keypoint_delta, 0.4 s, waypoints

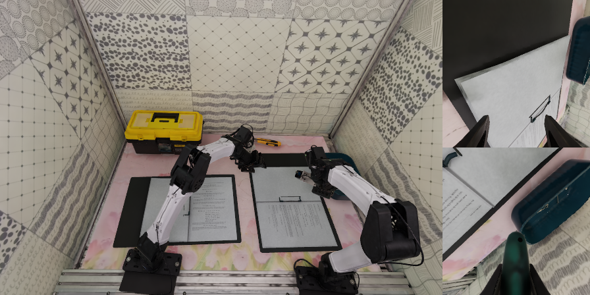R 451 760 470, 55 80 23, 41 -50 76, 26. L 197 835 620, 69 73 -2, 72 -69 -11, 62. Camera 902, 2 75 67, 100 -3 0

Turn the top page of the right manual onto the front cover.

R555489511503483550481506508 L500455441506491503498502510
